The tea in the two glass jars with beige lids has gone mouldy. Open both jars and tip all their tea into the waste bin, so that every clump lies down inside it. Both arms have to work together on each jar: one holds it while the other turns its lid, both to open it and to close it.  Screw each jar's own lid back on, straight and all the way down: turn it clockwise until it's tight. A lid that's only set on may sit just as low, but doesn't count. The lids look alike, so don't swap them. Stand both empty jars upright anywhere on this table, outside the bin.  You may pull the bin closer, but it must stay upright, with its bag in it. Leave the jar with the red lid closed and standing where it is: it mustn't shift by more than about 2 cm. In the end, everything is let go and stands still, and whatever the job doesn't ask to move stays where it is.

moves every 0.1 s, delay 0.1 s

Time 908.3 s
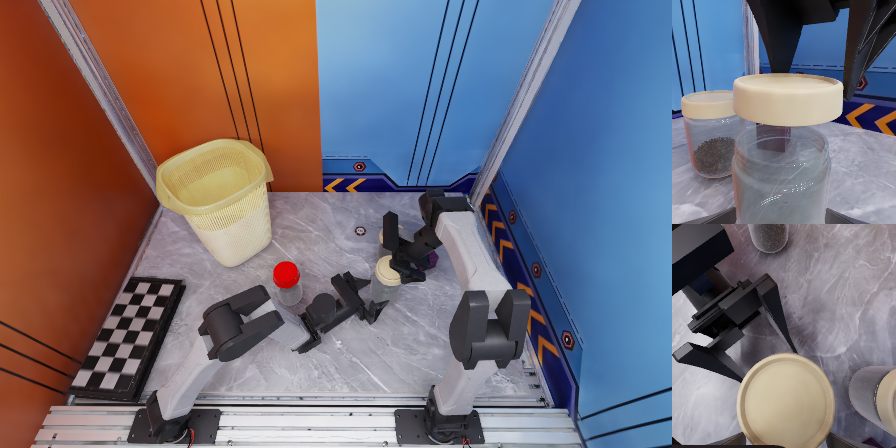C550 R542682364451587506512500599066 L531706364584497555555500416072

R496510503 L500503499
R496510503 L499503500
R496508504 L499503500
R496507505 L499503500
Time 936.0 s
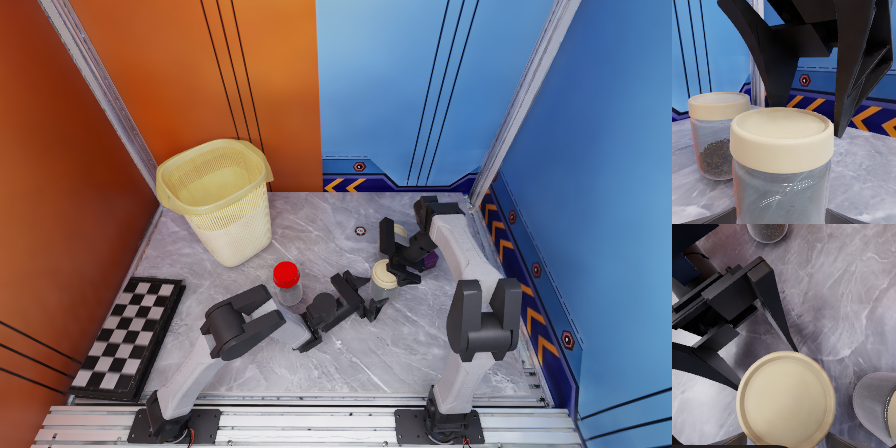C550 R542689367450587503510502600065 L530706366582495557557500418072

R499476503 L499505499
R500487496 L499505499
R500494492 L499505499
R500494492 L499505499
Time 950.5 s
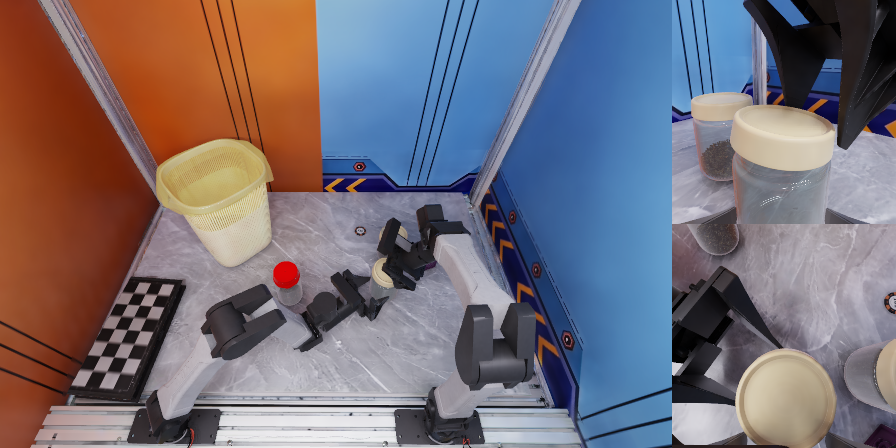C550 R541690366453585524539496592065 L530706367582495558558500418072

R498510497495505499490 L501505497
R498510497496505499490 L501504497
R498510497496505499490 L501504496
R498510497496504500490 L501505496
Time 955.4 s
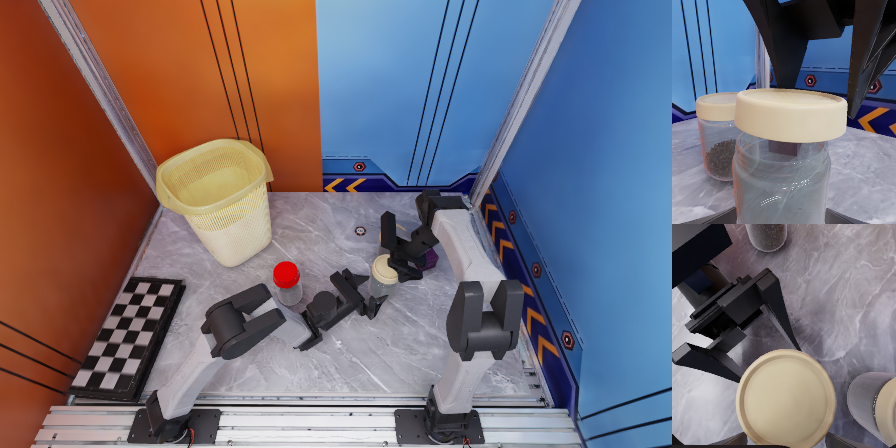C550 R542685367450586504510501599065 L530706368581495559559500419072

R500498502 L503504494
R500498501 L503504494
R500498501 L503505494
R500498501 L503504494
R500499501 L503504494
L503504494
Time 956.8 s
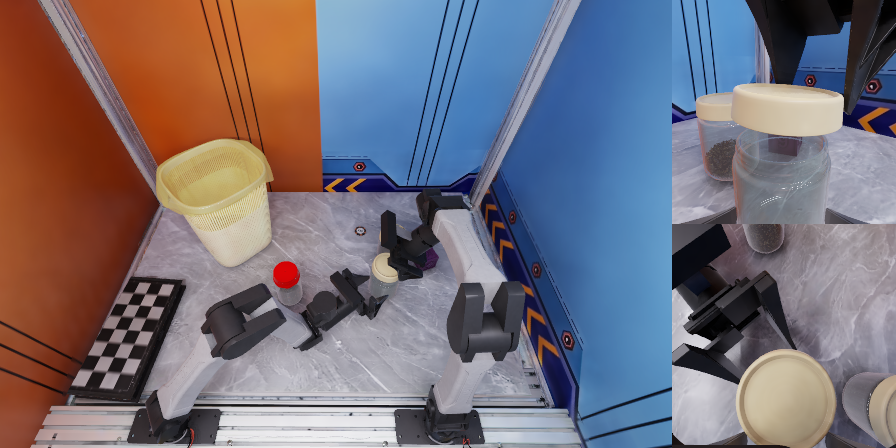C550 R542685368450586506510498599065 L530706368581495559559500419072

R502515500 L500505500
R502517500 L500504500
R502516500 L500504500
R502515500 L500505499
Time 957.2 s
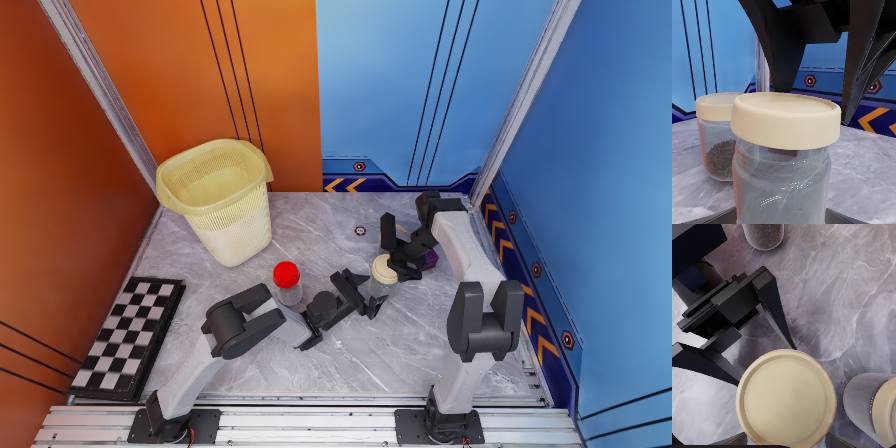C550 R542687368450586506510499600065 L530706368581495559559500419072

R502513500 L499504500
R501511500 L500505499
R502509500 L500505499
R502508499 L500504499
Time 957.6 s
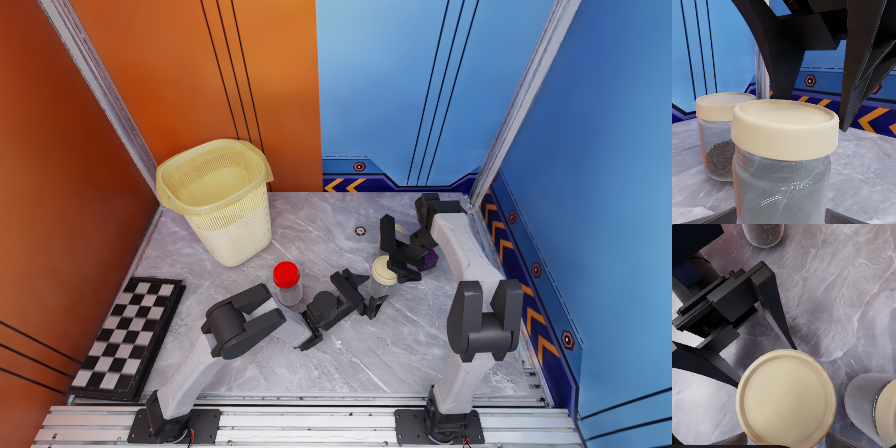C550 R542688368450586507510498600065 L530706368581495559559500419072

R502508499 L500504500
R502508498 L500504499
R501507499 L500505499
R501506499 L500504499
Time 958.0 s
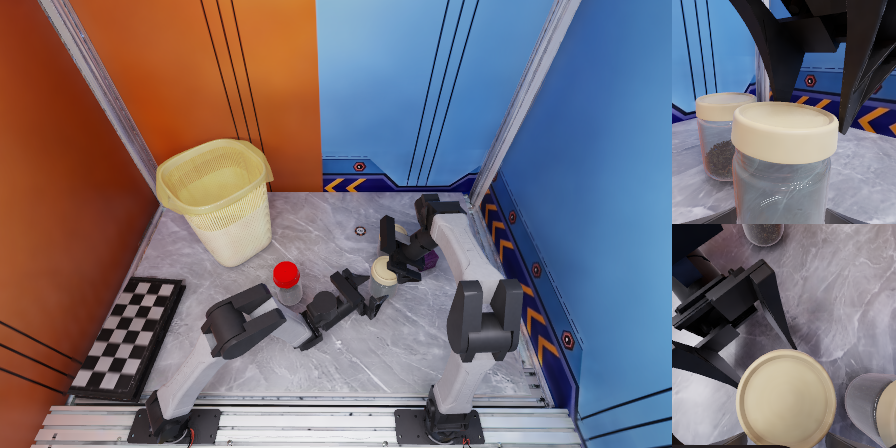C550 R542689368450586507509498600065 L530706368581495559559500419072

R500504499 L499505499
R500503499 L500504499
R500503498 L500504499
R500503498 L500504499
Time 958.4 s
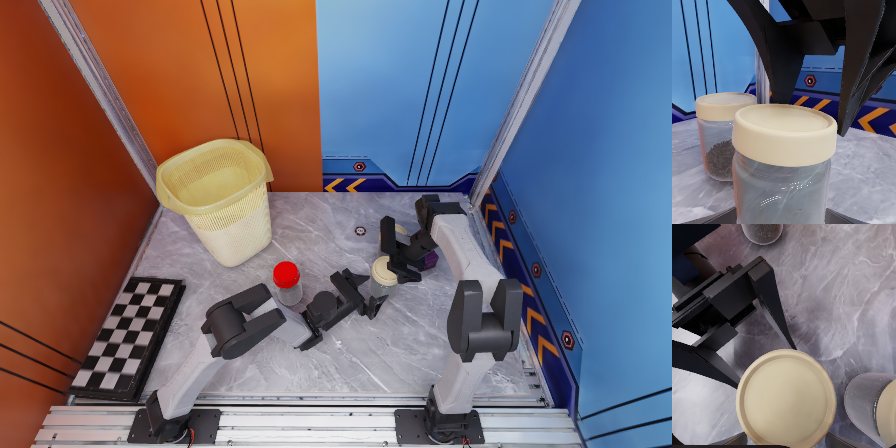C550 R542690369449586507510498600064 L530706368581495559559500419072

R500503498 L499505499
R500503498 L499505500
R500503498 L500504499
R500502498 L500504500
R500502498 L500504499
R499502498 L500505499
R499502498 L500504499
R499502498 L499504500
R499502498 L500504499
R500502498 L500505499
R500501498 L500504499
R501501497 L500504499
R501499497 L499505500
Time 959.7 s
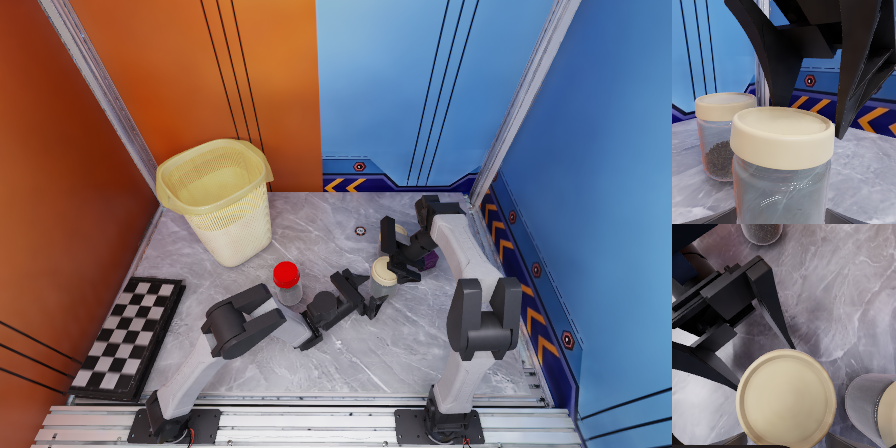C550 R542690369449586506509498600064 L530706368581495558558500419072

R501499497 L499504500
R501501497 L500505500
R501502497 L500505500
R501505498 L500505500
R501508498 L500505500
R501509498 L500505500
R501511498 L500505500
R501511498 L500505500
R501510498 L500505500
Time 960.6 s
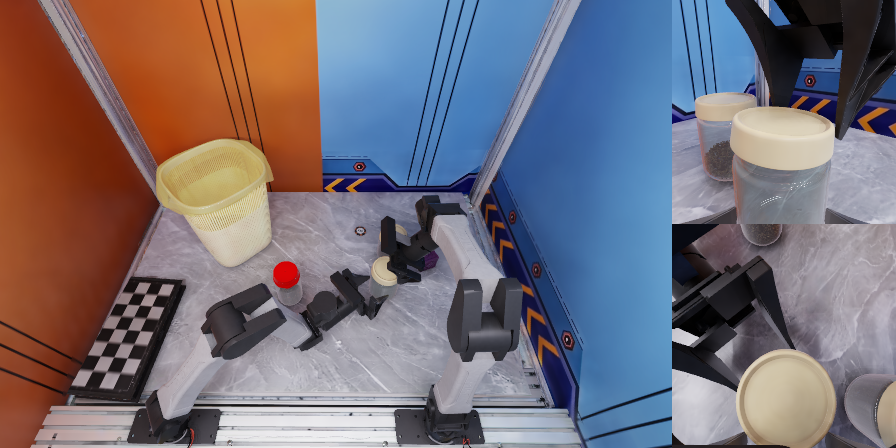C550 R542690369448585507510498600064 L530706368581495558558500419072

R501510498 L500505500
R501510498 L500505500
R501510498 L500505500
R501510498 L500505500
R501510498 L500505500
R501510498 L500505500
R501507498497502496490 L500505500
R500503498496505493490 L500505500
R501504497496508493490 L500505500
R501505496496512494490 L500505500
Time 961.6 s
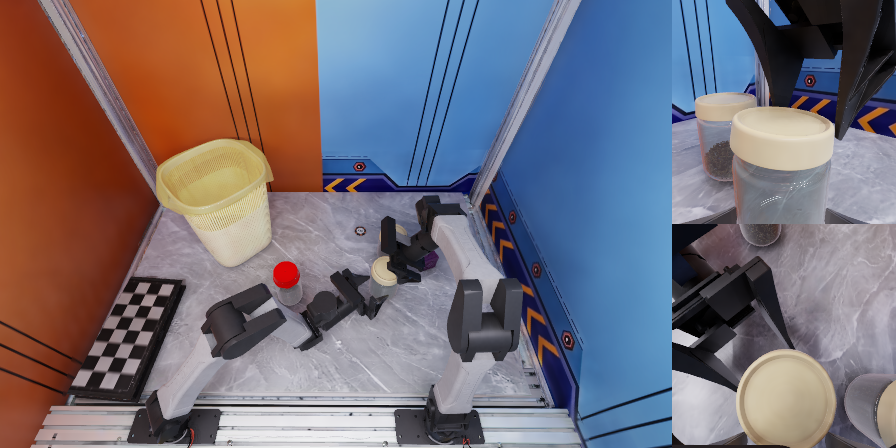C550 R542690369450586507512499599064 L530706368581495558558500419072

R501505495497515496490 L500505500
R501505494498518496490 L500505500
R500505494498519497490 L500505500
R500505494497520496490 L500505500
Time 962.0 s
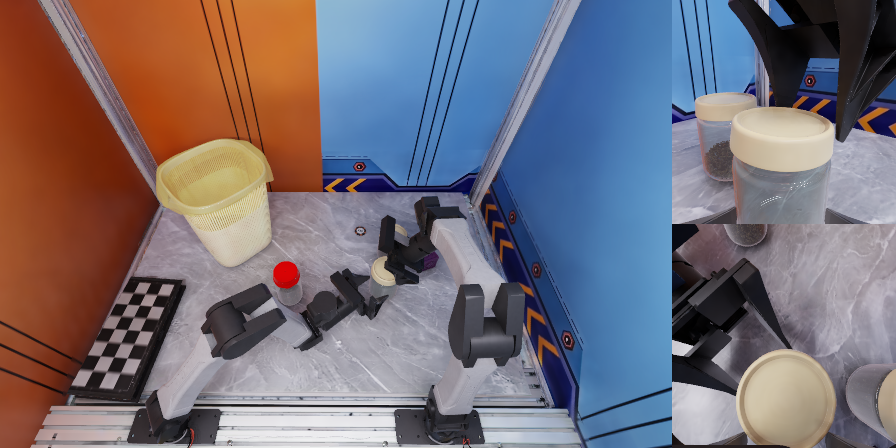C550 R542690368451586513523499597064 L530706368581495558558500419072

R500505494497521497490 L500505500
R500505494497522497490 L500505500
R499505493497523497490 L500505500
R498505494497523498487 L500505500
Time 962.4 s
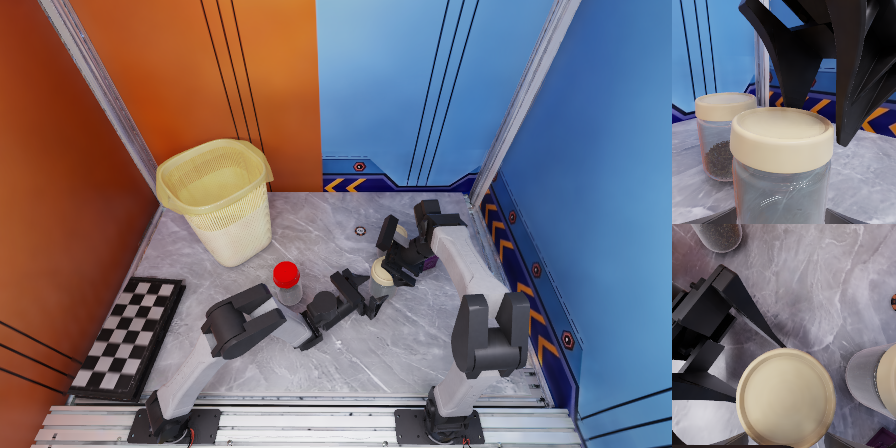C550 R543691365457588520544501590055 L530706368581495558558500419072

R494502497500522499494 L500505500
R490499499502522500500 L500505500
R487496501503522501500 L500505500
R486495503504523502500 L500505500
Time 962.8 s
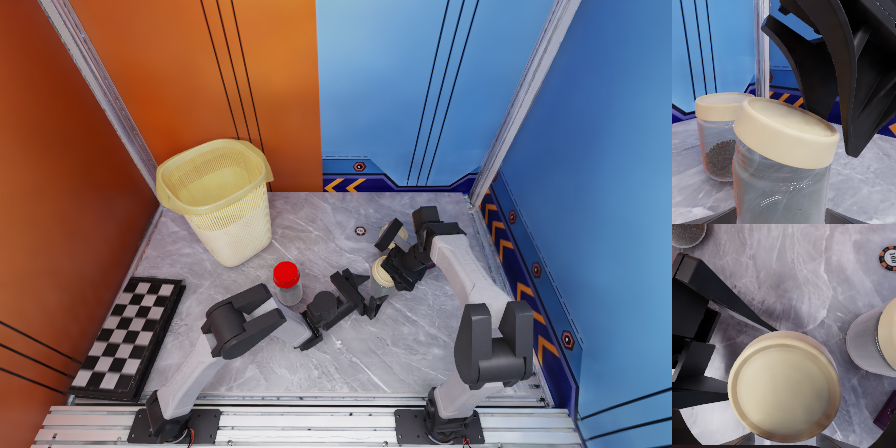C550 R543693362464590524559502581052 L530706368581495558558500419072

R485494504504523503500 L500505500
R484493506506523504500 L500505500
R484493507506516504500 L500505500
R486493509506510504500 L500505500
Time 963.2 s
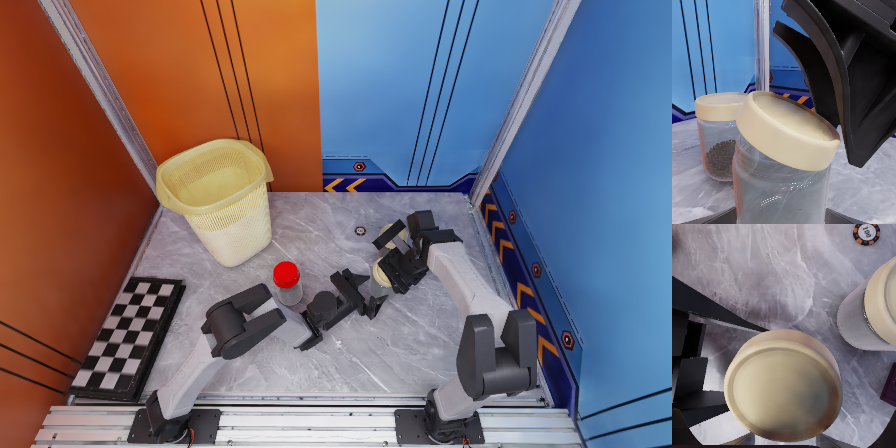C550 R542694360471591530574502567051 L530706368581495558558500419072

R488491511507505504500 L500505500
R489491512507503504500 L500505500
R489491512507502504500 L500505500
R489491512508501503500 L500505500
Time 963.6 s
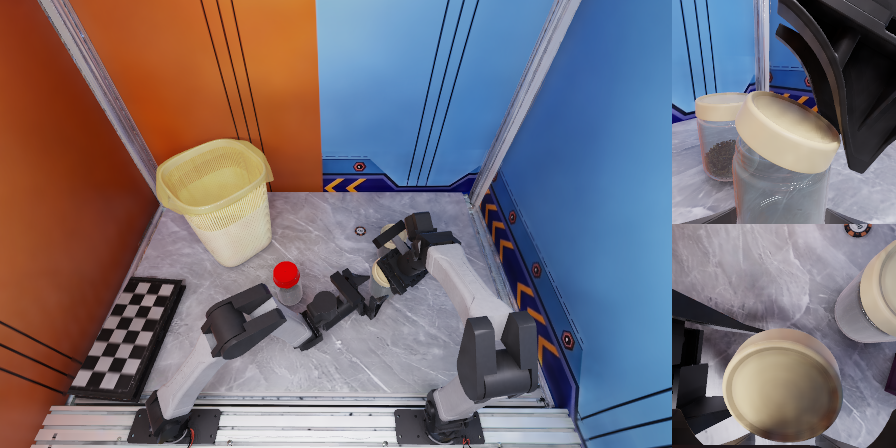C550 R542694360472591530578503563051 L530706368581495558558500419072

R490491513508500503500 L500505500
R490491513508500503500 L500505500
R490491513508499503500 L500505500
R491491513508499503500 L500505500
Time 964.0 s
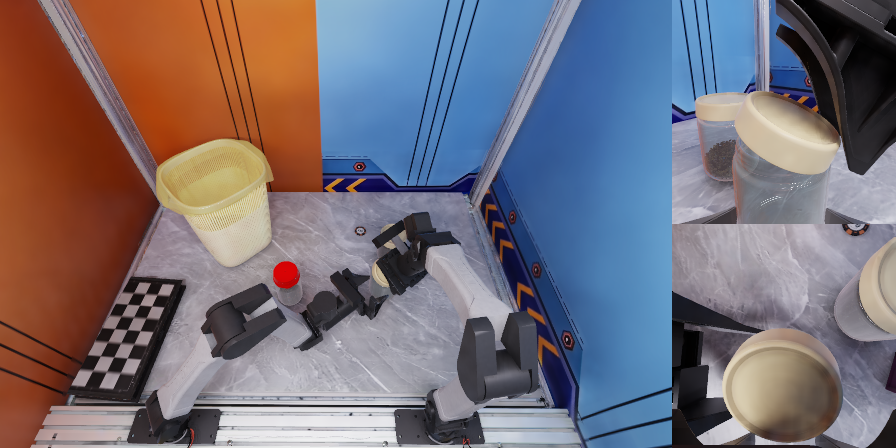C550 R541694360473591531578503562051 L530706368581495559559499419072

R491491513507498503500 L500505499
R492491512507498503500 L500505499
R492491511507498503500 L500505499
R493491510507498503500 L501505498
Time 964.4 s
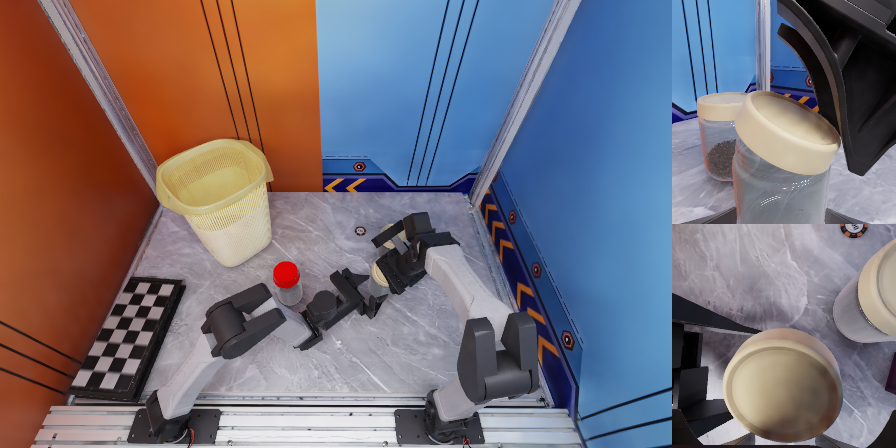C550 R541694360473591532579502562051 L530706369581495559559499419072

R495491509507498503500 L501505498
R497491506506498503500 L501505498
R499491503505498503500 L501505497
R501490501505498503500 L501505497
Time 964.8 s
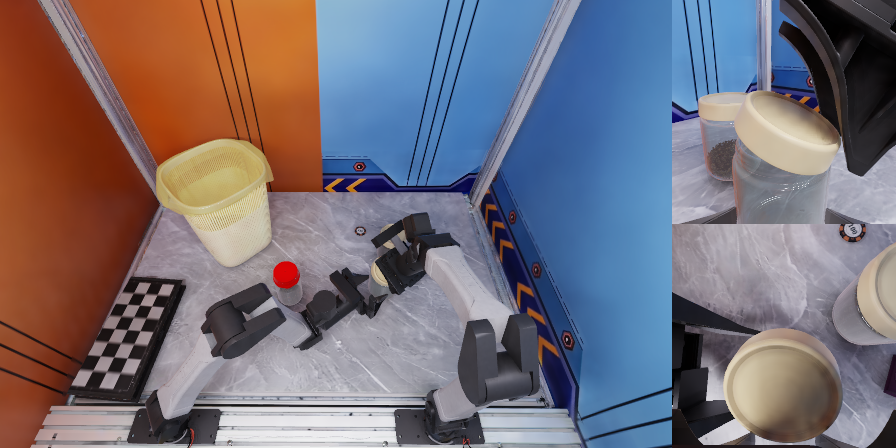C550 R541693361472590534578501562051 L530706369581495559559499419072

R503490499505498503500 L501505497
R505491496503499502500 L501505498
R509493492 L501505498
R511492491 L501505497
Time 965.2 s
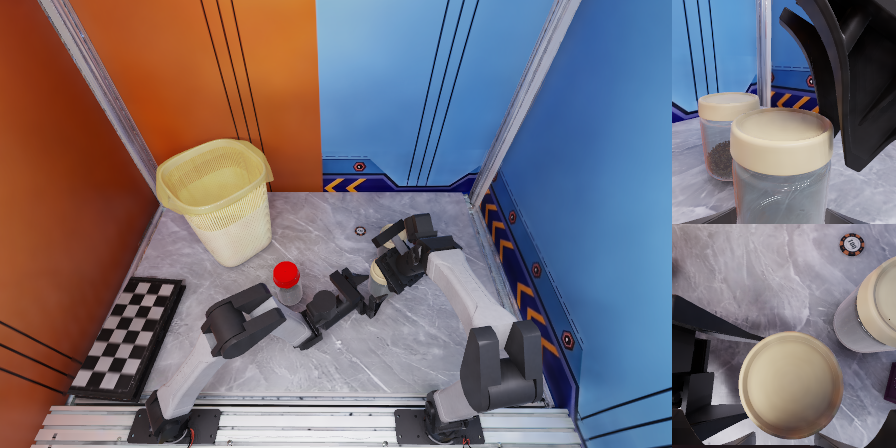C550 R539692361469588536578501563050 L530706369581495559559499419072

R512491490 L501505497
R513489490 L501505497
R514487488 L501505498
R514484487498500498524 L501505498
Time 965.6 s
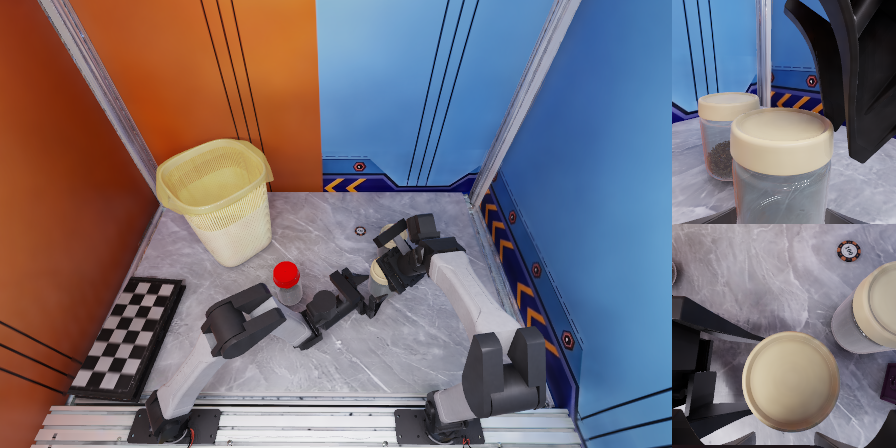C550 R540690360468587538577500563050 L530706369581495559559499419072

R514480487499500499524 L501505497
R514474488500500499514 L501505497
R514470490501500499500 L501505498
R513472490501499499500 L501505498
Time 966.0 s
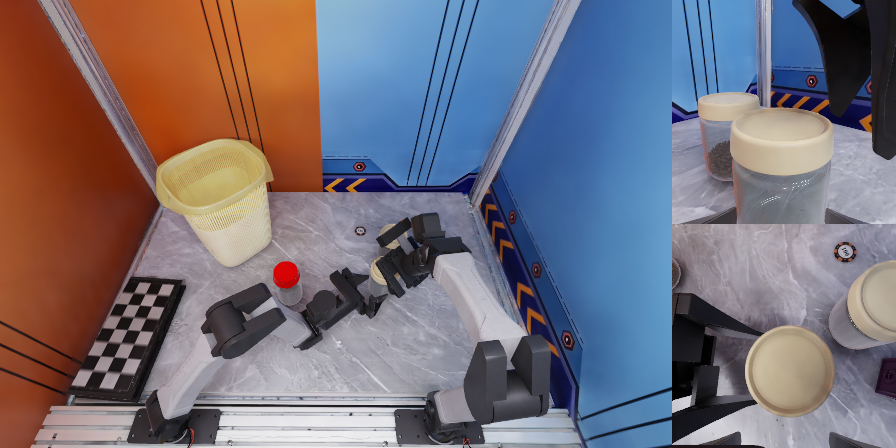C550 R542685359468586541578499563074 L530706369581495559559499419072

R512476489 L501505498
R511484488 L501505497
R510489488 L501505498
R510491489 L501505498
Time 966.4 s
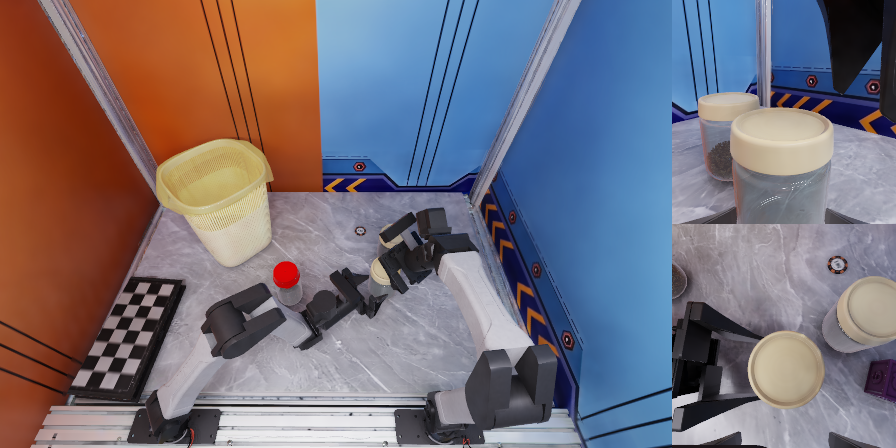C550 R542682359467585541577499564074 L530706369581495559559499419072

R510491490 L501505497
R510491491 L501505497
R510491492 L501505498
R508492492 L501505498
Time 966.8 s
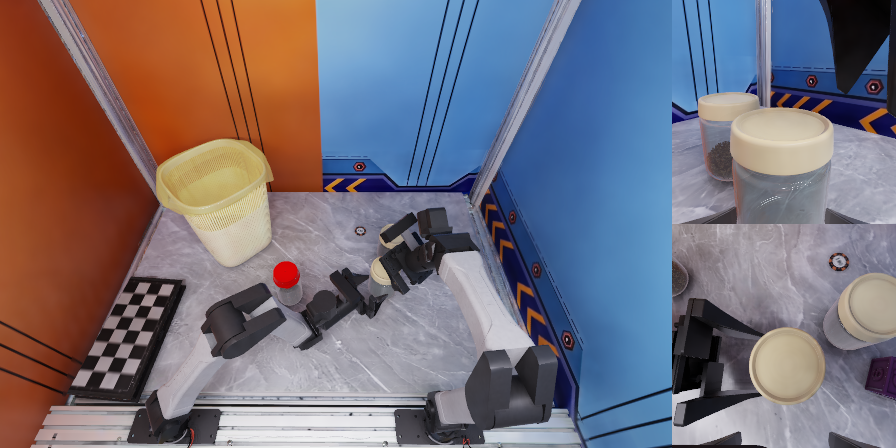C550 R543681358468586541577499563074 L530706369581495559559499419072

R505496493 L501505497
R502499494 L501505498
R501501496 L501505498
L501505498
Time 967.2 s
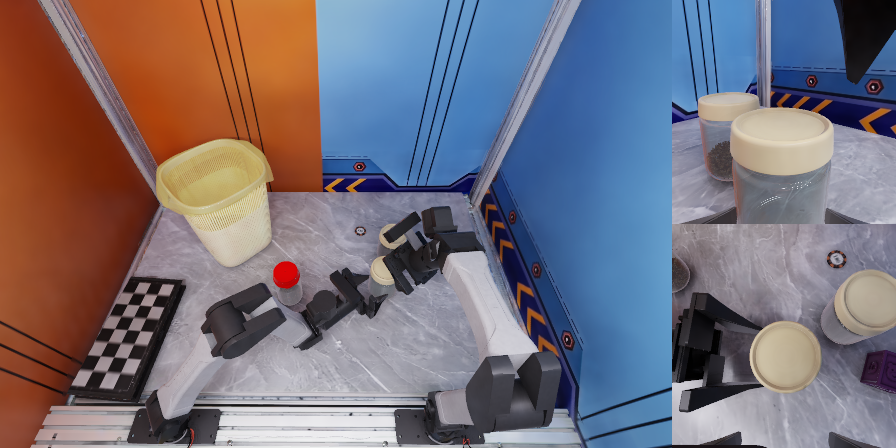C550 R544680356468586539577499564074 L530706369581495559559499419072

L501505497
R501500502 L501505498
R500500502 L501505497
R500500502 L501505497
R500500502 L501505497
L501505497
L501505498
L501505498
L501505498
L501505497
L501505497
L501505497
L501505497
L501505497
R496501505500497499479 L500506499
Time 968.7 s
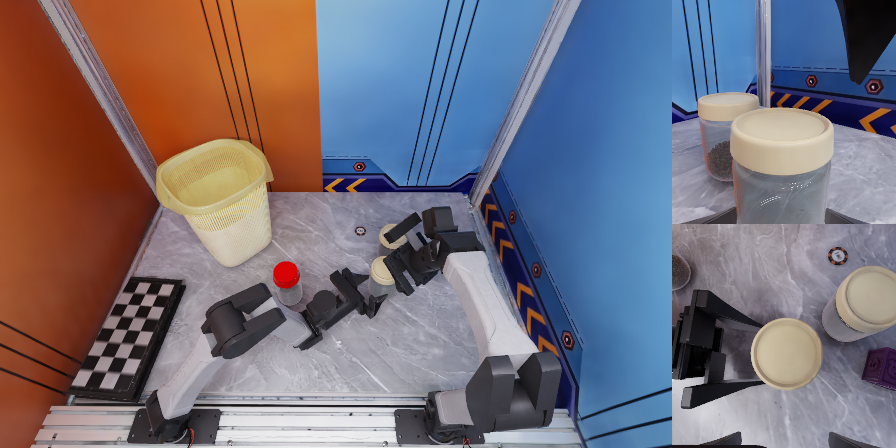C550 R544680356468587539577499564074 L530706369581495559559499419072

R493500508499493498479 L500508500
R487501515498485496492 L500508500
R482504517495479494509 L500507500
R478506514492475493500 L499507499
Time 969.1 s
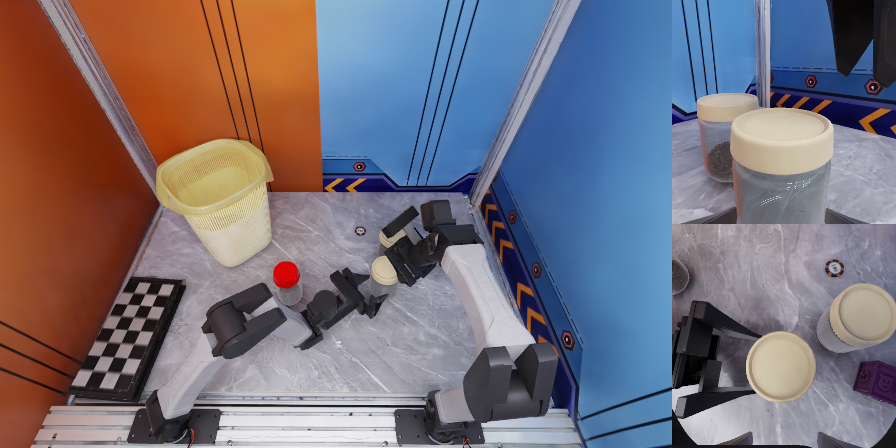C550 R543677363467586538571496570055 L530706369581494559559500419072

R477507511491473492500 L499507499
R479507507491474492500 L499508499
R482507503491475492500 L499508499
R486508498491479493500 L499508499
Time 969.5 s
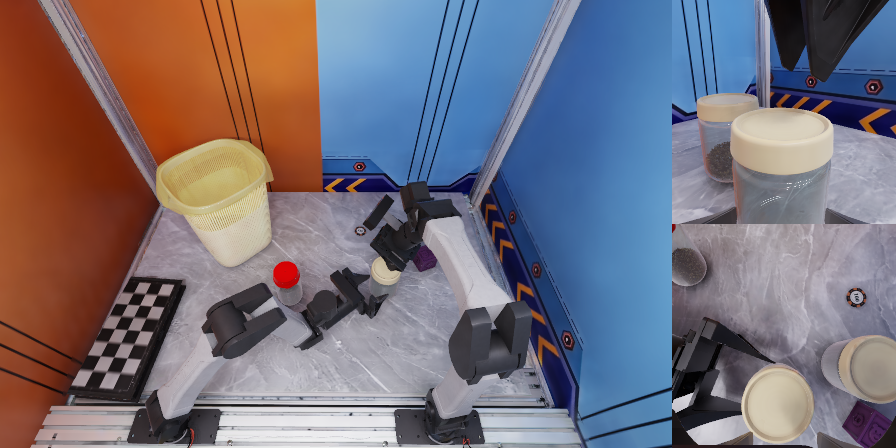C550 R536677371466590527551494585055 L530706369581494559559500419072

R490510496491483494500 L499508499
R492512494491486494500 L499507499
R493512493491488495500 L499507499
R494514492492491496500 L499507499
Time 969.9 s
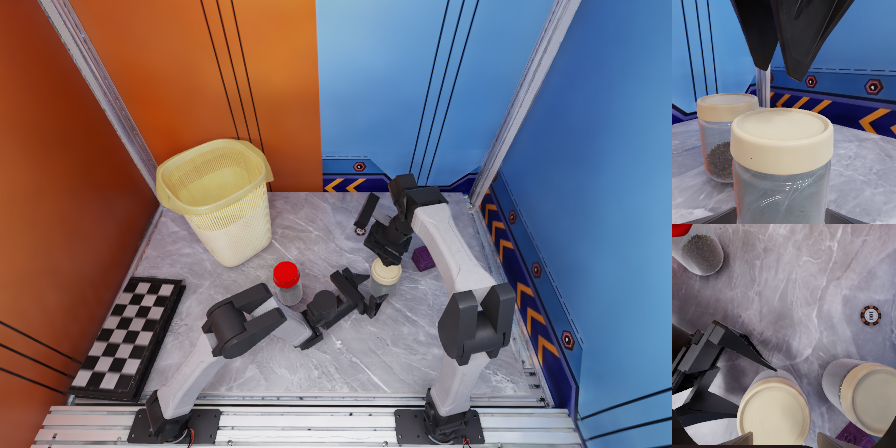C550 R533678373466592520539495592055 L530706369581494559559500419072

R496516490493494497500 L499508499
R498516490494496497500 L499507499
R498517490495497498500 L499508499
R498519490494498498500 L499508499
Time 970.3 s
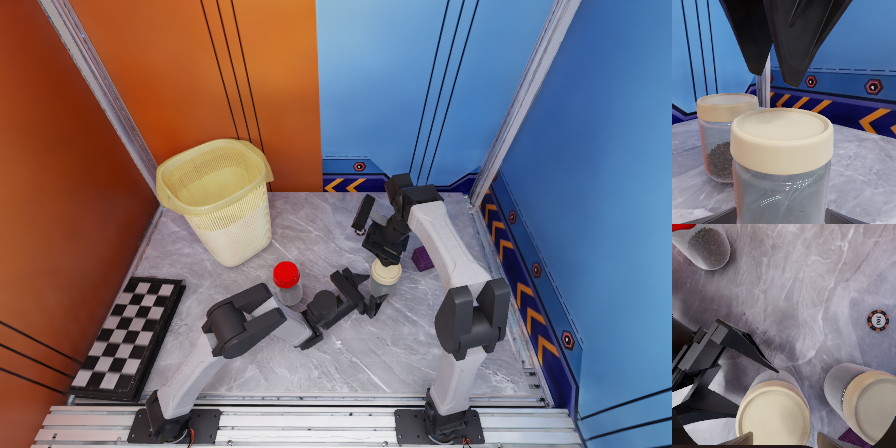C550 R533679373466593518536495593055 L530706369581494559559500419072

R497517491495498498500 L499508499
R497513494497498498500 L499508499
R496512495497498498500 L499507499
R496512495497498499500 L499508499
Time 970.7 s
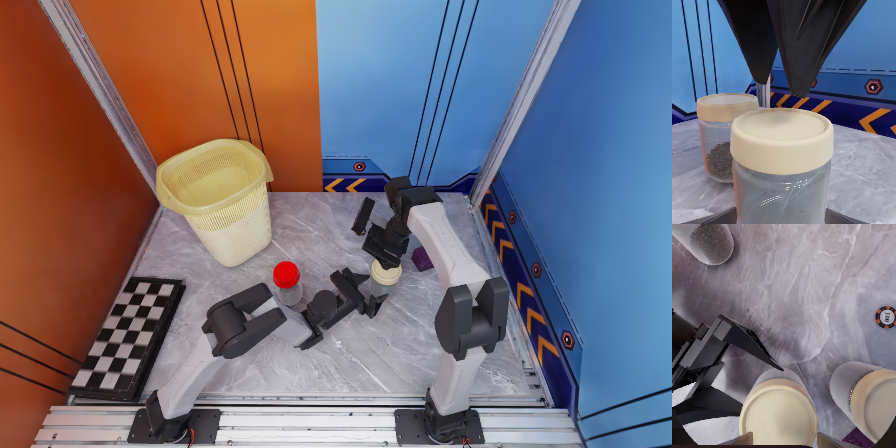C550 R533680372467593515536497593055 L530706369581494559559500419072

R497511496497498499500 L499508499
R497511496497498499500 L499507499
R497509496498498499500 L498507499
R498507498 L499507499
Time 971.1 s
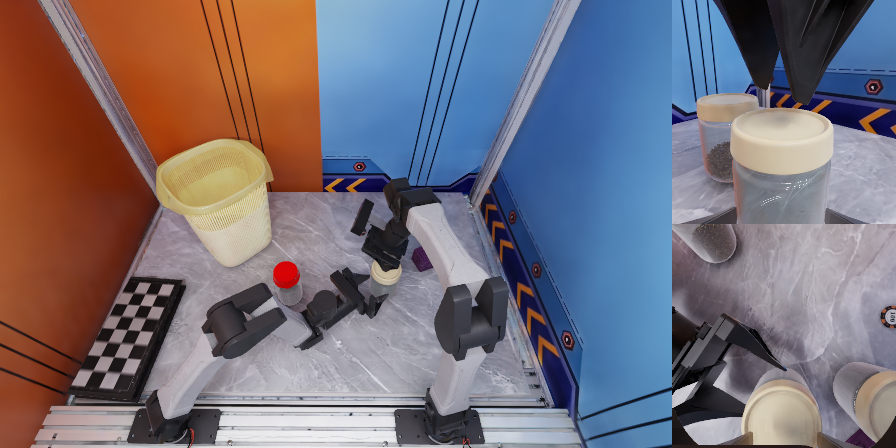C550 R533682371467593514535499594055 L530706369581494559559500419072

R499505500 L499508499
R501502502 L499508499
R501502501 L499508499
L499508499
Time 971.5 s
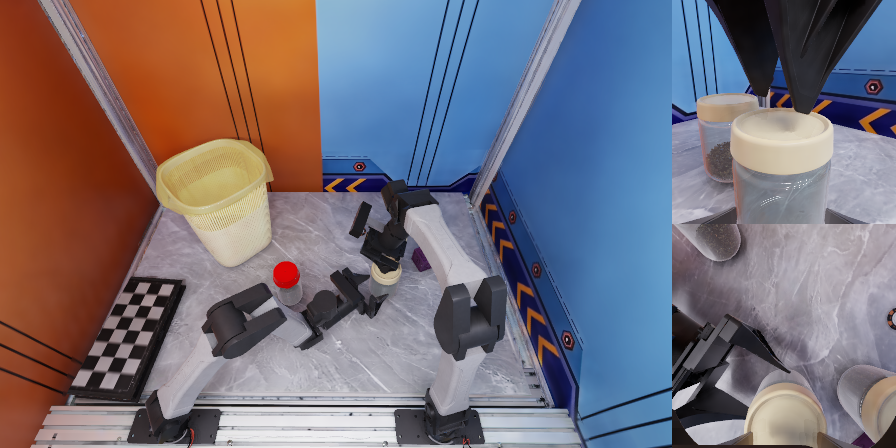C550 R532683371467594513534499594055 L530706369581494559559500419072

L499508499
L499507499
L499508499
R501502500 L498508499
R500504500 L499507499
R500507500 L499507499
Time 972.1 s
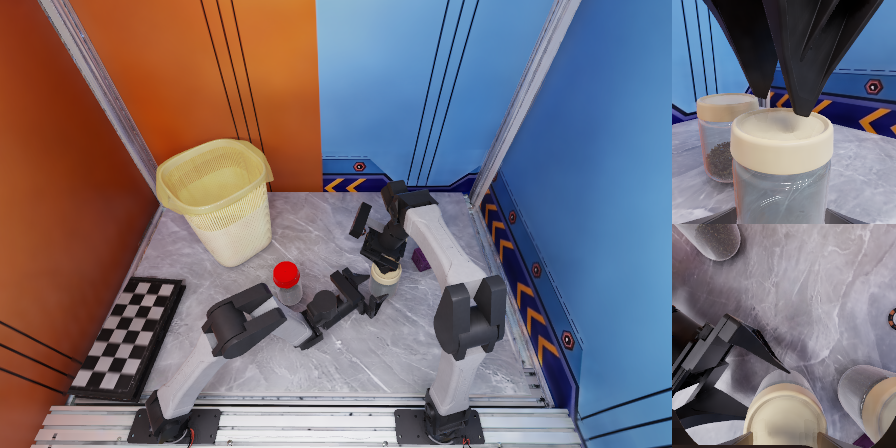C550 R532683371467594513534499594055 L530706369581494559559500419072

R500509501 L499508499
R501511502 L499508499
R500510502 L499507499
R500507502 L499508499
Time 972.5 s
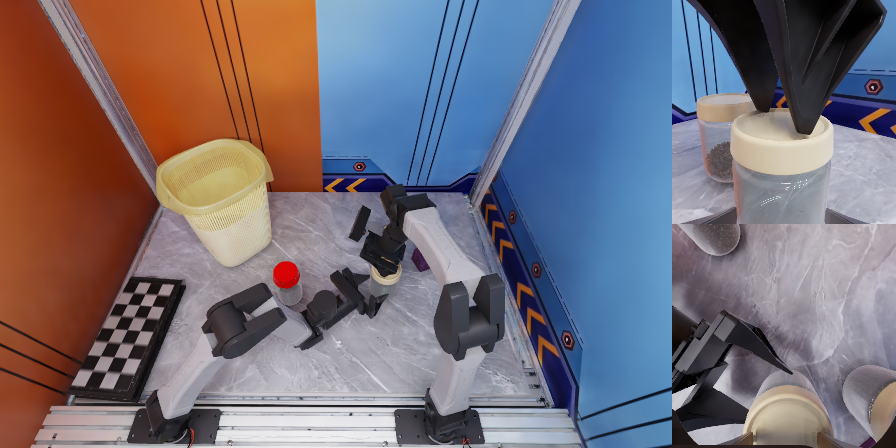C550 R532686370467594512534500594055 L530706369581494559559500419071

R500510502 L499508499
R500513503 L498507499
R500514503 L499507499
R500516503 L499508499
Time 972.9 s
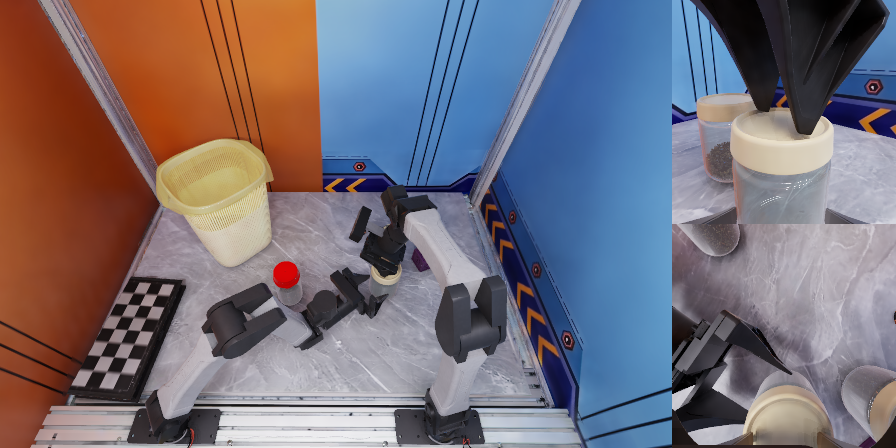C550 R532686370467593513534498594055 L530706369581494559559500419071

R500518503 L499507499
R500518503499504499500 L499507499
R500518503498507499500 L499507499
R500518504498512499500 L499508499
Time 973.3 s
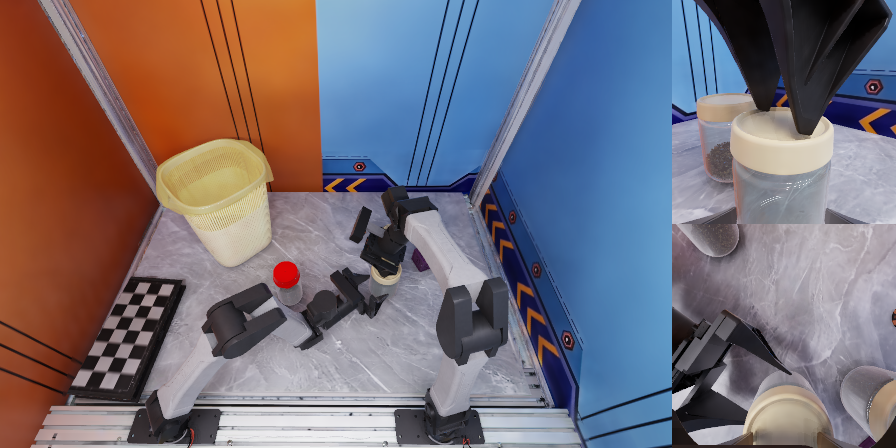C550 R532686370467593515534497594055 L530706369581494559559500419071

R500518504497518499500 L499508499
R500518504498521500500 L499507499
R499518505498523500500 L499508499
R498518505498524501500 L499507499
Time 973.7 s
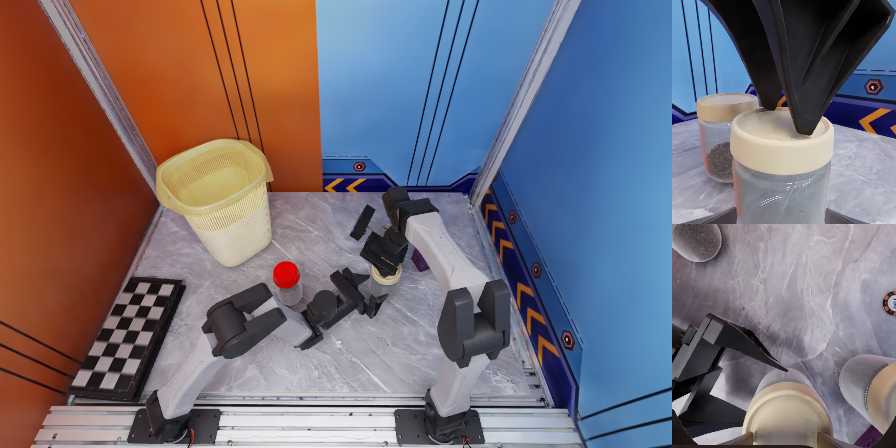C550 R533686370470593520548497588055 L530706369581494559559500419071

R497518506497524501500 L499507499
R496518507498525501500 L499507499
R495518507498525502500 L499507499
R494518508499525502500 L499507499
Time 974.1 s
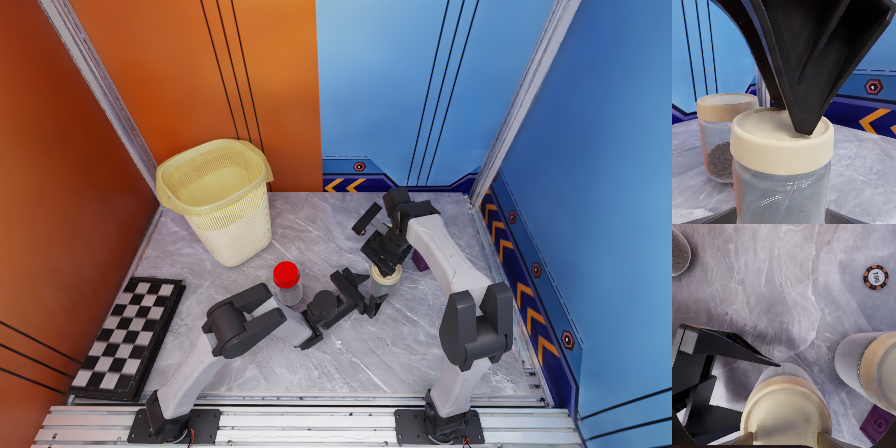C550 R535686369475594524565498576054 L530706369581494559559500419071

R492518509500525502500 L499508499
R491518510500525502500 L499508499
R490518511501524503500 L499507499
R490518512501524503500 L499507499
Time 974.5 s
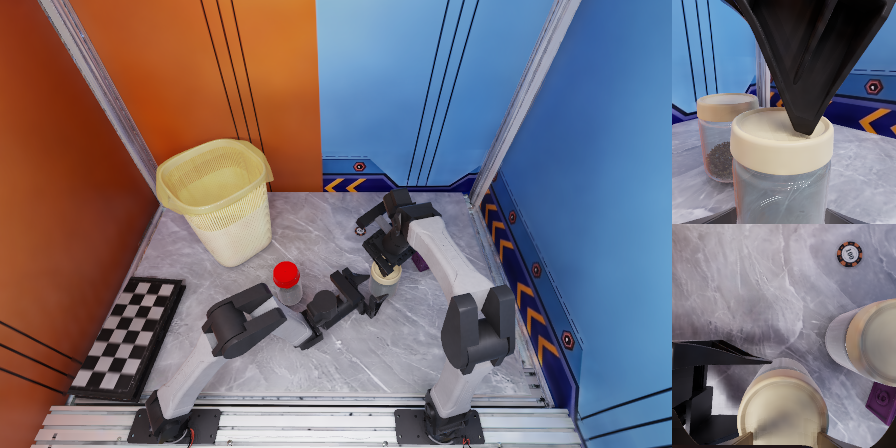C550 R536686369481594527580499560054 L530706369581494559559499419071

R489517513502524503500 L499507499
R488517514502524503500 L499507499
R487517515503524503500 L499508499
R487517516503524503500 L499508499
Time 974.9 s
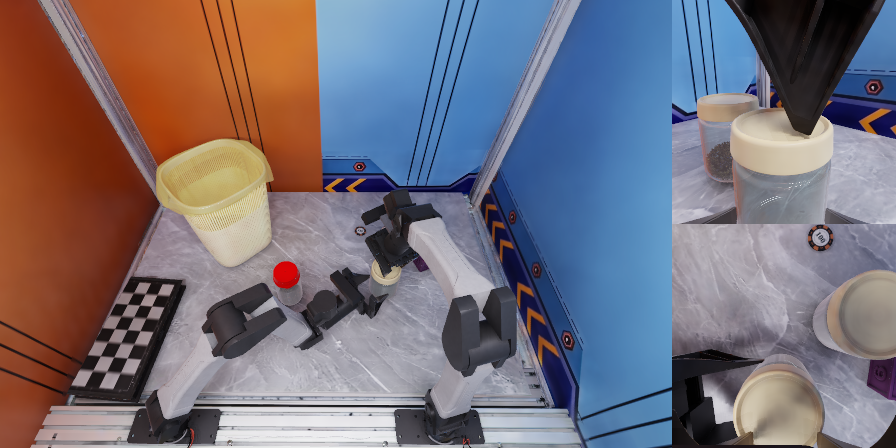C550 R537686368488595530591499541054 L530706369581494559559499419071

R487517517504525503500 L499507499
R486518517504525503500 L499508498
R486518518504525503500 L500508498
R486518518504525503500 L500508497
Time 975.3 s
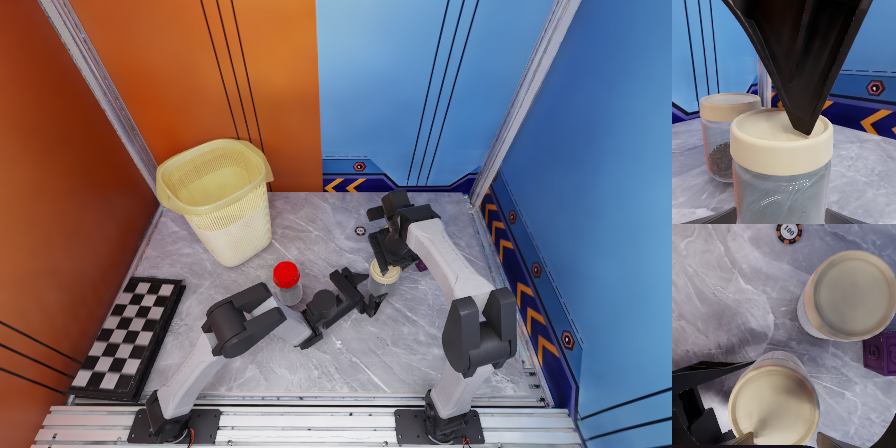C550 R537686367494595531597498524054 L530706370580494559559499419071

R487518518504526504500 L501507496
R487518518504526504500 L501508495
R488518519504526503500 L502507494
R488518519504521503500 L502508494
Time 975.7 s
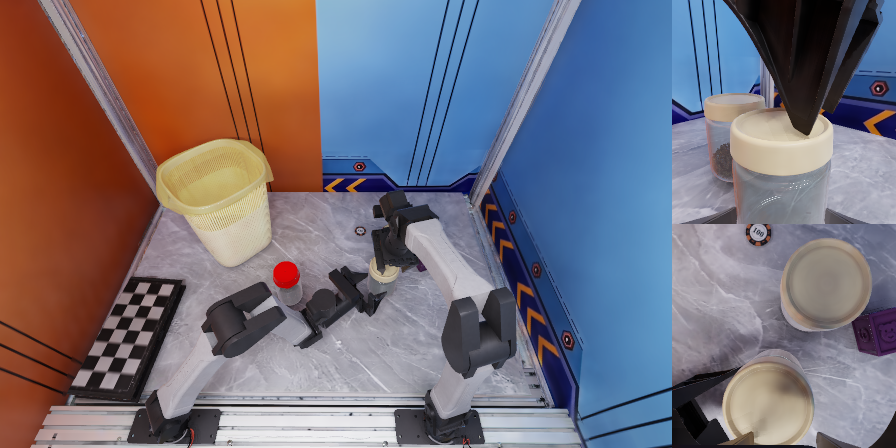C550 R537686367500595532600499505053 L529706371580494560560499420071

R488517520504515503500 L503507493
R488518520504510502500 L503507493
R488518521504508502500 L503508493499502502490
R488517521505507502500 L503507492499502502490
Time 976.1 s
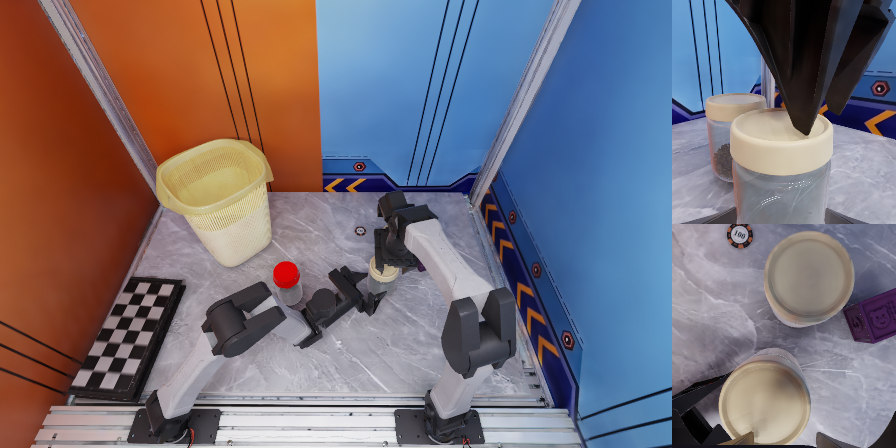C550 R537686367502595532600499497053 L529706371580494560560499420071

R488517521505506502500 L503508492499502502490
R488518521504506502500 L503508492499502502490
R488518521504505502500 L503508492499502502490
R488515521504505502500 L503508493500502502490
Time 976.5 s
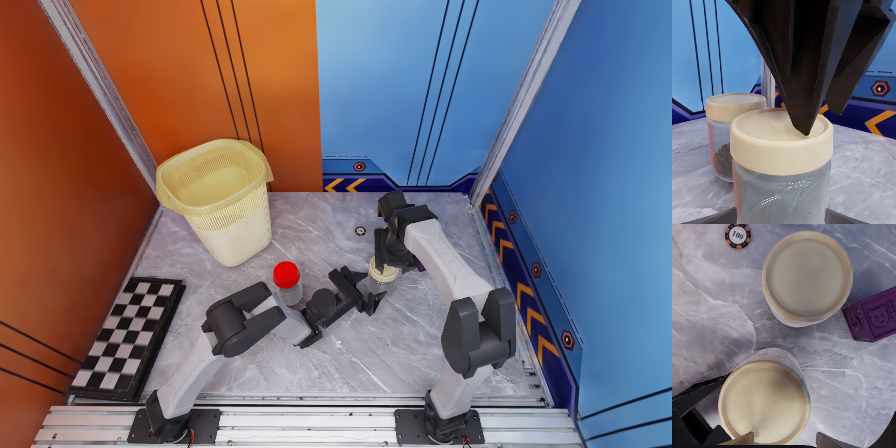C550 R536686367503595532600499496053 L529706371580494560560499420071

R488512521504505502500 L503507492500502502490
R488506521504505502500 L503507492499502502490
R488501521505505502500 L503507492499502503490
R488495520505505503500 L503507492499502503490
R488490520506505503500 L503508492499502503490
